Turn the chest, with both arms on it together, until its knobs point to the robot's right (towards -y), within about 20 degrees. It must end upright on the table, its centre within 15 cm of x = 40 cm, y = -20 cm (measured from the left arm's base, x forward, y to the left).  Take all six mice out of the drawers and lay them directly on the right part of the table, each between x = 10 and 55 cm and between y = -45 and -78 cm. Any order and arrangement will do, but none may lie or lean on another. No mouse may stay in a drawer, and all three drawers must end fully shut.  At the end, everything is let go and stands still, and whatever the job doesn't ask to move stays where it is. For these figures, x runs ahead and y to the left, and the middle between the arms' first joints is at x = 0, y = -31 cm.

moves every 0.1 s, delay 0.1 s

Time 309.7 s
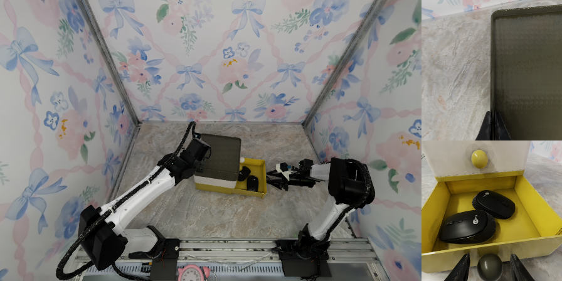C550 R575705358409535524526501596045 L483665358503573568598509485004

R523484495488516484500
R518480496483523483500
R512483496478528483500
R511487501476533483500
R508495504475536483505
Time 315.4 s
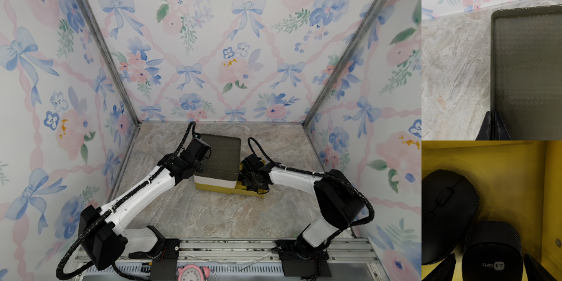C550 R556712353503595531599502484077 L483665358503573568598509485004

R501502497
R501502498
R501501499
R502501499
R502501499
R502501499
hold
R501500499499500499495
R501500499499500499495
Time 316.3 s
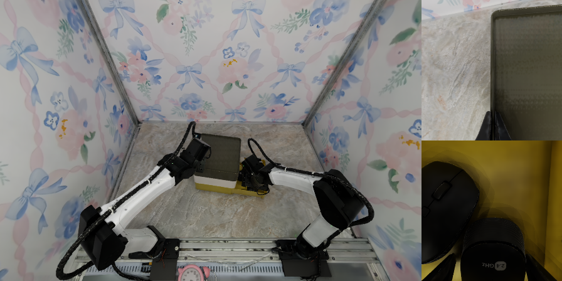C550 R556713352502595530599502484075 L483665358503573568598509485004

R501500500500500500491
R500498501500500500491
R499498502501500500491
R499498501501500501491
R499498502501500501491
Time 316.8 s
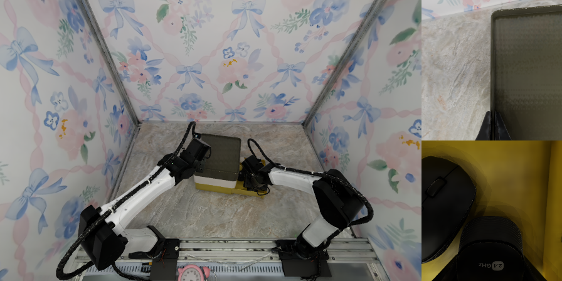C550 R557713352503596529599501484059 L483665358503573568598509485004

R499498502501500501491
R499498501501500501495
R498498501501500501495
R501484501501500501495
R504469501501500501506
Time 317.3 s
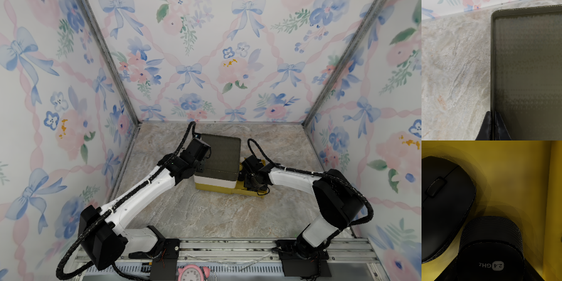C550 R557713351503596529599501484059 L483665358503573568598509485004

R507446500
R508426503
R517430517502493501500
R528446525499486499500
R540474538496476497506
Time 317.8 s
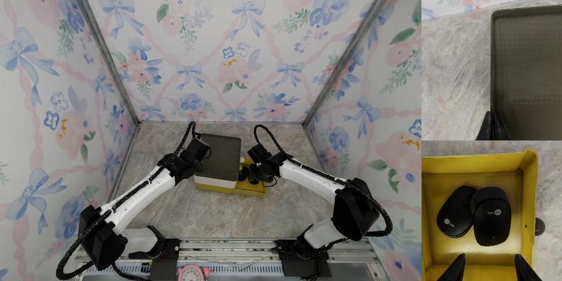C550 R561691358500594534599505487055 L483665358503573568598509485004

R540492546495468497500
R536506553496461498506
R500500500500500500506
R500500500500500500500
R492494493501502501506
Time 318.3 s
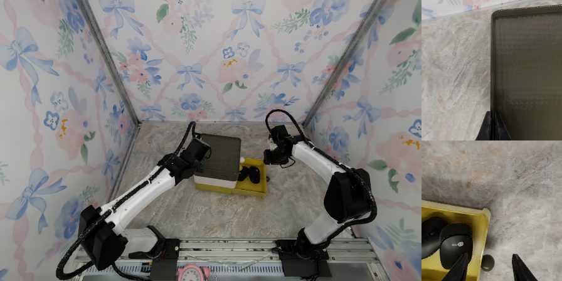C550 R572691368498596527600501506049 L483665358503573568598509485004

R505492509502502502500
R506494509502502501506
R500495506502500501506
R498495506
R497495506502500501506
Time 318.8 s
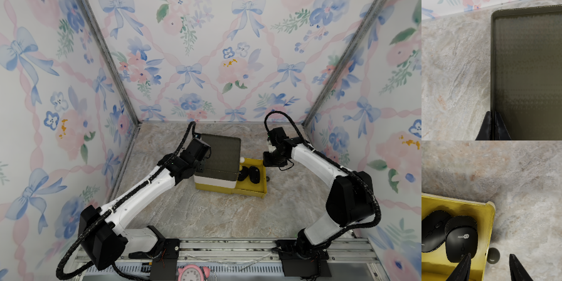C550 R575690369498596528600501504042 L483665358503573568598509485004

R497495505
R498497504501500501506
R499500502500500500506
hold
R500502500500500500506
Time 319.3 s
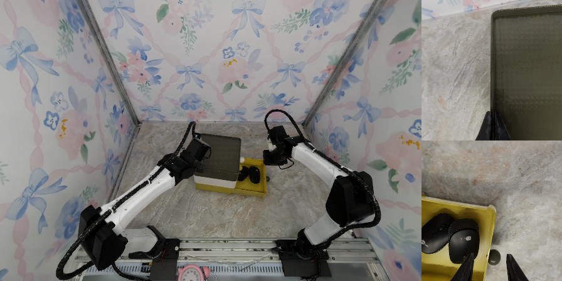C550 R574689370497595530600502504036 L483665358503573568598509485004

hold
R500501500500500500506
R500501499500500500506
hold
R501501499500500500506
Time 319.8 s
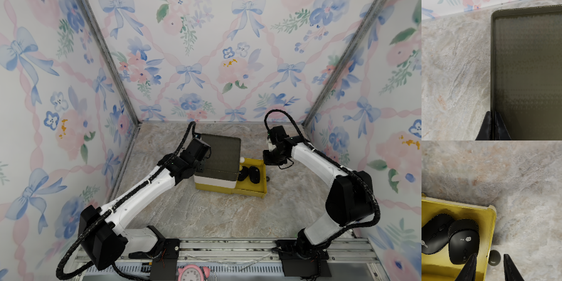C550 R574689370497595530600502504030 L483665358503573568598509485004

hold
R500501499499500500506
R500501498499500500506
hold
R501501498499500500506
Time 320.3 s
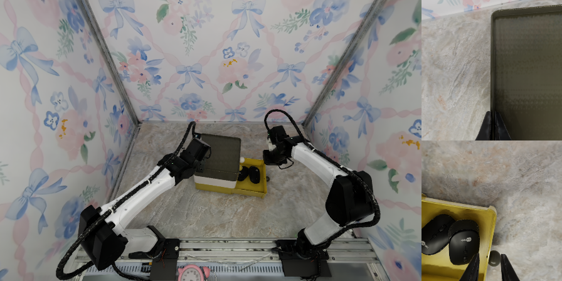C550 R574689370497595530600502504024 L483665358503573568598509485004

hold
R500501498499500500506
R500501498499500500506
hold
R500501499499500500506
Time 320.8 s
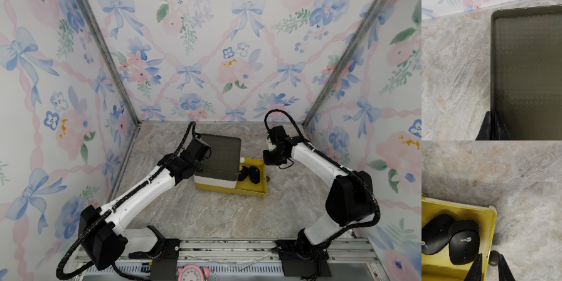C550 R574689370497595530600502504017 L483665358503573568598509485004

hold
R500501499500500500506
R500500500500500500506
hold
R500500500500500500506
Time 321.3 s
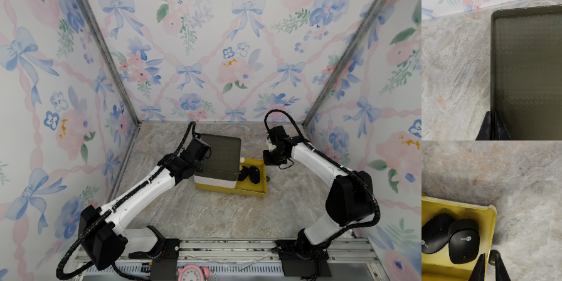C550 R574689370497596529600502504011 L483665358503573568598509485004

hold
R500500500500500500506
R500500500500500500506
hold
R500500500500500500506
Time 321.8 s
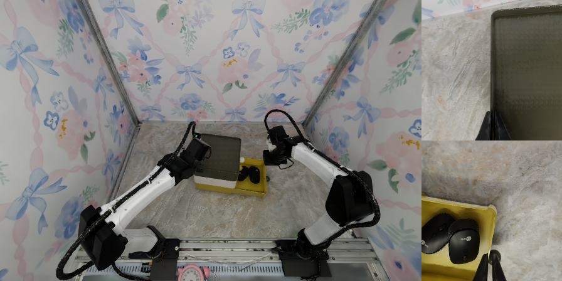C550 R574689370497596529600502504005 L483665358503573568598509485004

hold
R500500500500500500506
R500500500500500500506
hold
R500500500500500500506
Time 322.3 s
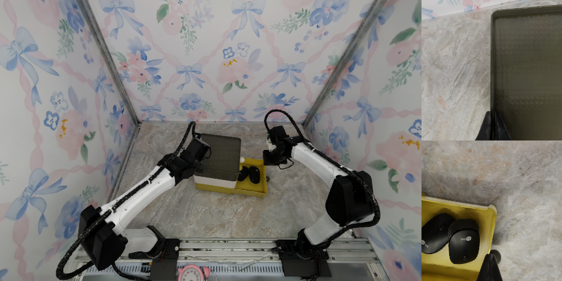C550 R574689370497596529600502504000 L483665358503573568598509485004

hold
R491507510501505500540
R481513519501509500540
R475517528502513500513
R472513534504515500492
R479505532507515500491
R486500529507514499491
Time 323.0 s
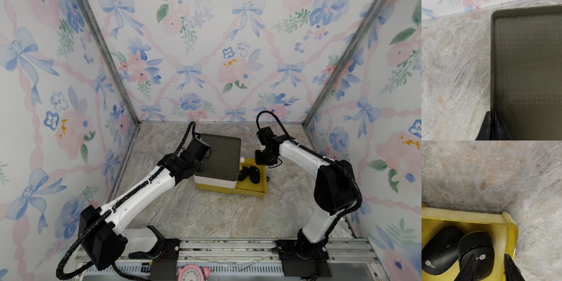C550 R565697376500597526600502494030 L483665358503573568598509485004

R493496520506510499491
R498494515506507499493
R501494510505505499500
R501494509504503499500
R500494508504502499500
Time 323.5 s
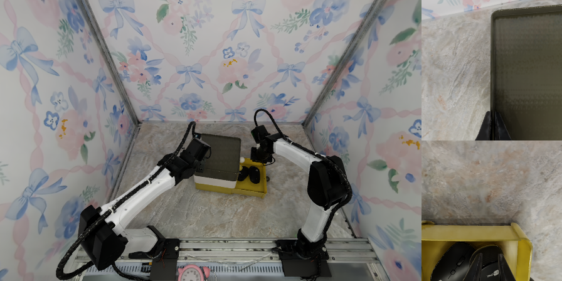C550 R564698379502596528599502487019 L483665358503573568598509485004

R500494508504502499500
R500494508504502499500
R499495506503501499500
R499497504
hold
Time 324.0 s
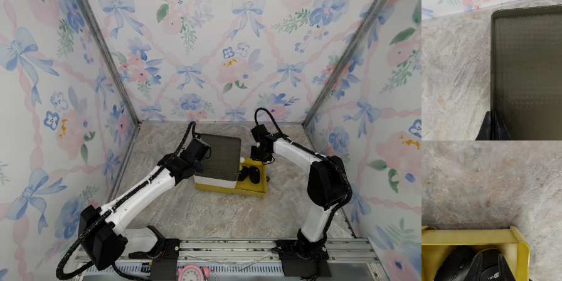C550 R564696381503595531599501485019 L483665358503573568598509485004

hold
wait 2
R497509495498499500500
R495516490497498500500
R495526490497498500500
R498535490497499500500
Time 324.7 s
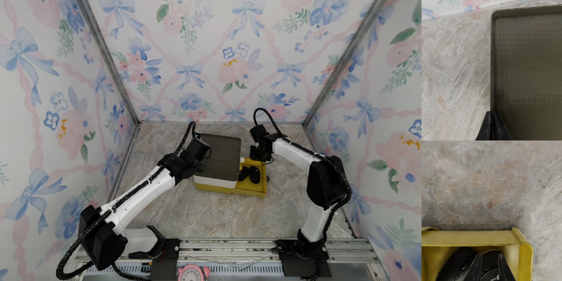C550 R562698380503595531599501487019 L483665358503573568598509485004

R500537492
R500535494
R497523489
R495514483
R494508477
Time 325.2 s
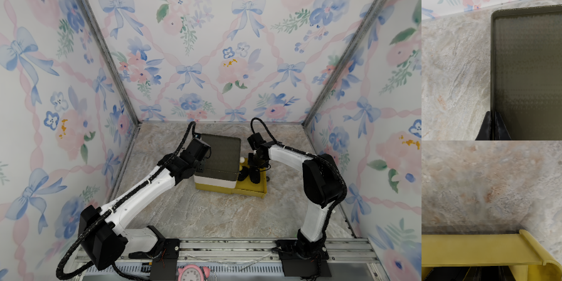C550 R562710377504596529599500487019 L483665358503573568598509485004

R494503473
R495496473
R495492474502501502500
R497490475
R498490475
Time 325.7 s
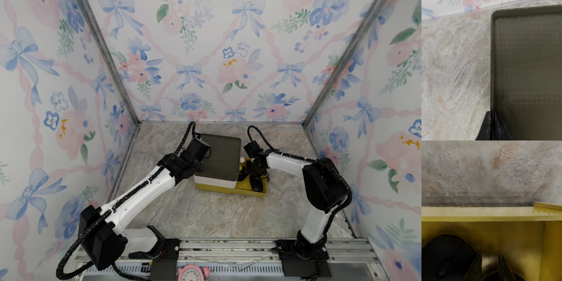C550 R559712368503596528599500488019 L483665358503573568598509485004

R500476480501501501505
R502463484501501500505
R503458475501501500538
R502459466501501499535
R502469463501501499536
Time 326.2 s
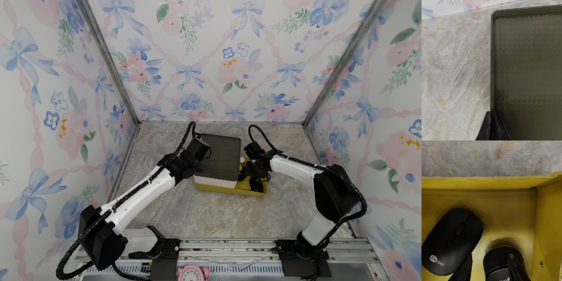C550 R556701361502595532599502488058 L483665358503573568598509485004

R505481464499501498518
R510495474497502497509
R512501482497502496500
R511502488498502497500
R509501490498501498500
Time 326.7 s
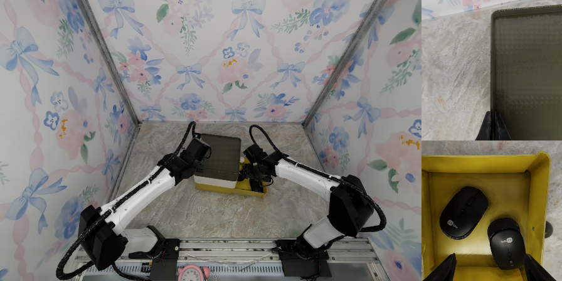C550 R555696355502594533599502488075 L483665358503573568598509485004

R508501490
R507500491
R506500492
R504499496
R502499498
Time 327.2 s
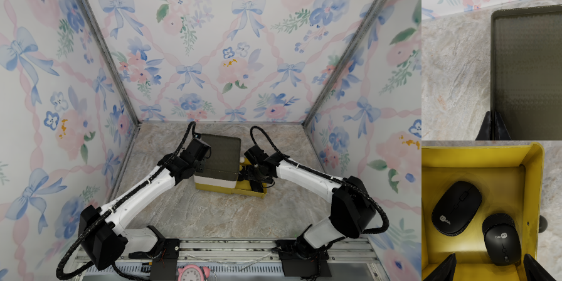C550 R557696353503595531599501487075 L483665358503573568598509485004

hold
hold
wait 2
R501501503501494497500
R502501505501488494500
R502501508501482492500
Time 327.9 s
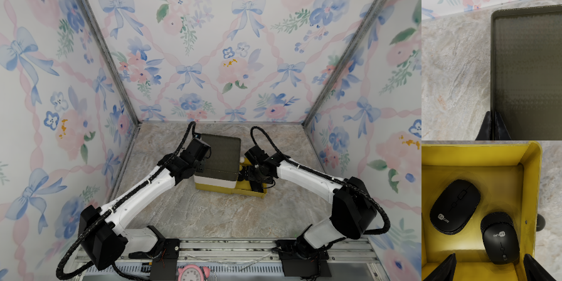C550 R558696353504595531600499490075 L483665358503573568598509485004

R501502510501478490500
R501502512501475489500
R500503514501474489500
R500504516501474489500
R500505517501474489500
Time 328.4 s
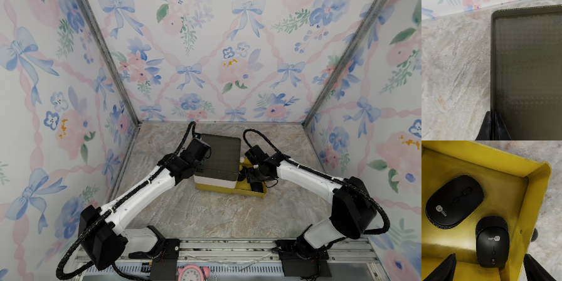C550 R559696354507594533598487518075 L483665358503573568598509485004

R498515515502479491500
R497526514502485494500
R497537511501491497500
R497540509500495498500
R496529510501497500500
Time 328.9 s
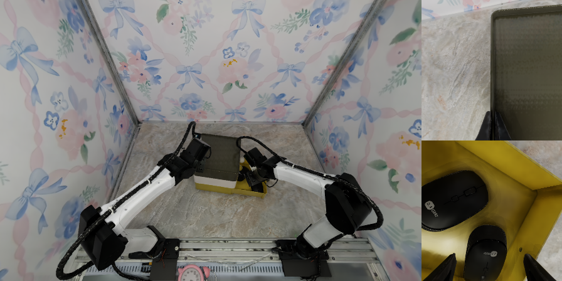C550 R560705356509594533592479534075 L483665358503573568598509485004

R494521510502500502500
R494519508502503504500
R495516506501504503500
R495515500499510506500
R495511495498516508500
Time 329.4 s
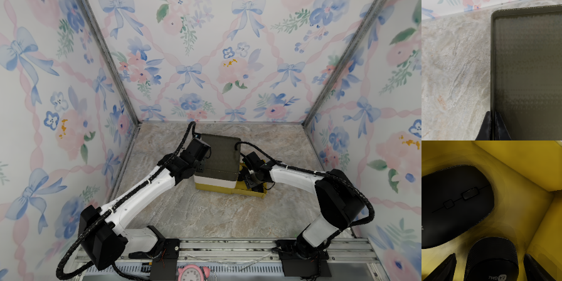C550 R559710357508593535593481531075 L483665358503573568598509485004

R495510494498514507500
R496511491496514508500
R496511489495514508500
R495511487495515509500
R495510486495516509500
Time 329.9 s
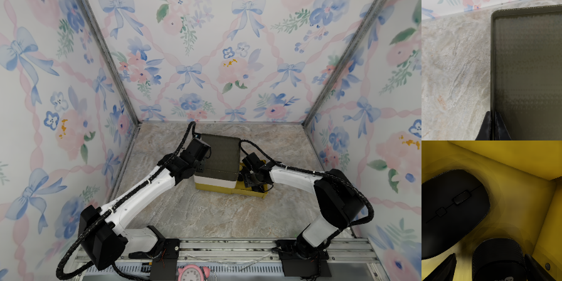C550 R559711356506594534598488513075 L483665358503573568598509485004

R495510485495516509500
R495508487495514509500
R496505491496510507500
R497504493497506505500
R497503494497503503500
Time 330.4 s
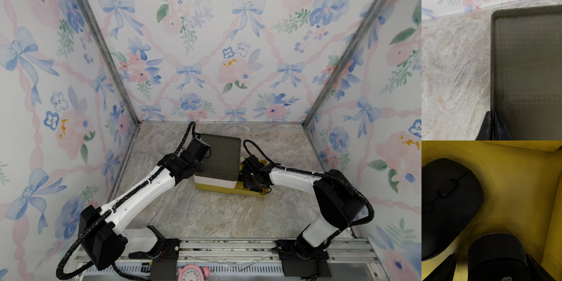C550 R558713353505595532600495498075 L483665358503573568598509485004

R497503495497501502500
R497503496497500502500
R497503496497500502500
R497503496
R498502498
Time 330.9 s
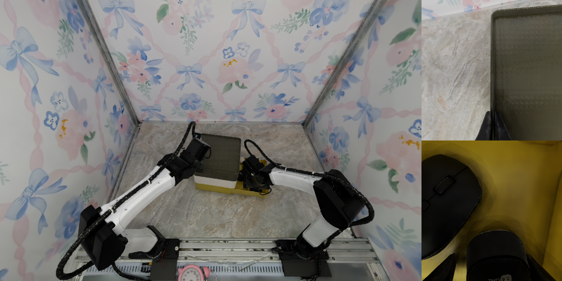C550 R558713352504595530600497497075 L483665358503573568598509485004

R498502499
hold
hold
hold
hold
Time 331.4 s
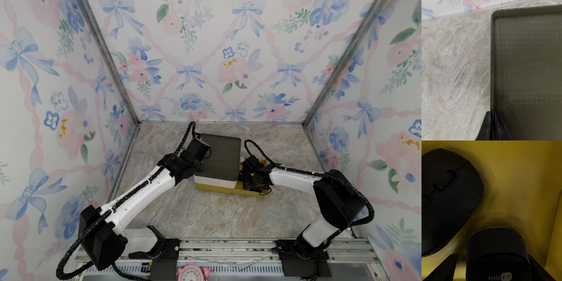C550 R557713352503596529600498497075 L483665358503573568598509485004

R500501501501500499495
R500501501501500499495
R500501501501500500491
R500501501501500500491
R500501501501500499491
R500500501500500499491
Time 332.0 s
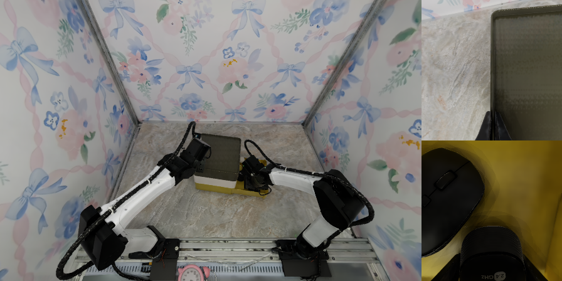C550 R557713352503596529600498497061 L483665358503573568598509485004

R501500501500500499491
R501500501500500499491
R501500501500500499495
R501500501500500499495
R504486503500500499495
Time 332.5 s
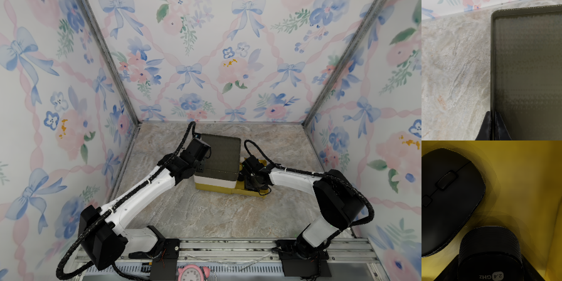C550 R557713352503596529600498497060 L483665358503573568598509485004

R506471505500500499506
R507448506
R507430505
R516429518502492501500
R526439527501485501500
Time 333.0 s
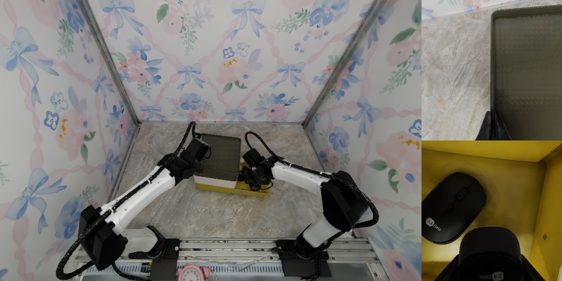C550 R557698356503595531600498498060 L483665358503573568598509485004

R538465540498475500500
R540483546497467499500
R535499552497460500500
R530507554498456501500
R526513555500454502500
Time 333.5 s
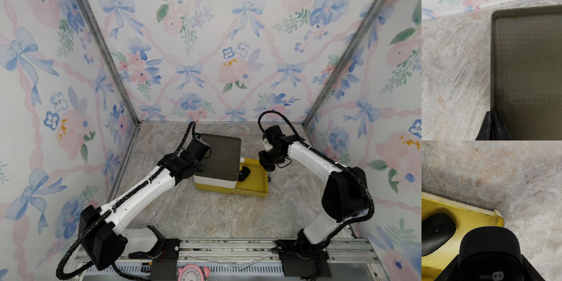C550 R577693377497596527597496524060 L483665358503573568598509485004

R524516556502453504500
R521523552503455504500
R519528549503457505500
R510532533503466505500
R502533522503474505500
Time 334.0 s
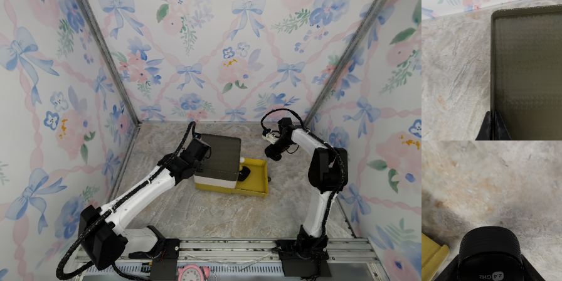C550 R590708398486597520577498564060 L483665358503573568598509485004

R495525509503483505500
R492516509504489505500
R493510507505493505500
R493509504504495505500
R494510501502496505500
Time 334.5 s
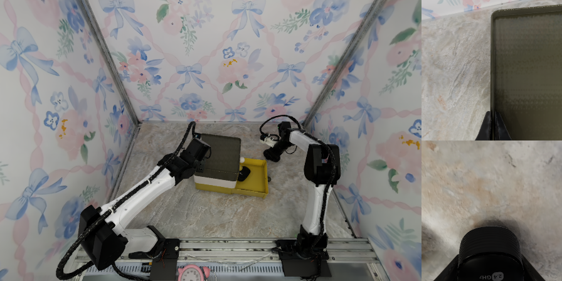C550 R591716401483596520568497573060 L483665358503573568598509485004

R495511499501497504500
R496505498500498503528
R496499498500498503528
R496499495498498503516
R495500493498498503500
